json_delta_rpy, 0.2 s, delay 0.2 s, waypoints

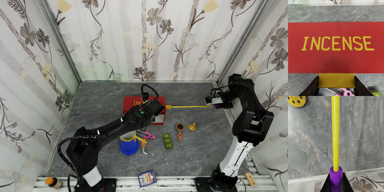R 412 -404 136, 15 9 -98, 99 2 15, 16. L 337 58 178, 67 1 -74, 0 -100 -1, 56. Camera -123 75 891, 63 -2 -77, -1 -100 1

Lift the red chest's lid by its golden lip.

{"right": {"position": {"x": 0.4, "y": 1.1, "z": 2.0}, "rotation": {"roll": 1.0, "pitch": -0.2, "yaw": 0.2}, "grip": 0.01}, "left": {"position": {"x": 30.0, "y": -0.3, "z": 60.0}, "rotation": {"roll": -0.7, "pitch": -0.1, "yaw": 0.2}, "grip": 0.55}}
